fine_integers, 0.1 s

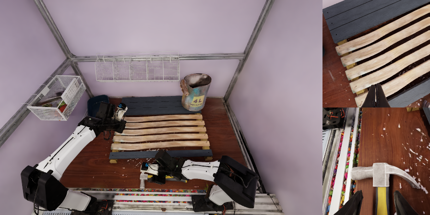R 134 8 48, -1 71 -71, 99 -8 -10, 44. L 376 151 208, 52 -25 -81, -45 -89 -1, 0. Camera -85 -61 878, 65 -2 -76, -5 -100 -2
13393,795,4848,-18491,-16270,-6591,4383,37621,15064,20832,27925,-6700,9005,0

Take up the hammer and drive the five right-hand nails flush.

13660,760,4928,-18502,-16274,-6721,4365,37613,15069,20855,27924,-6704,9007,0
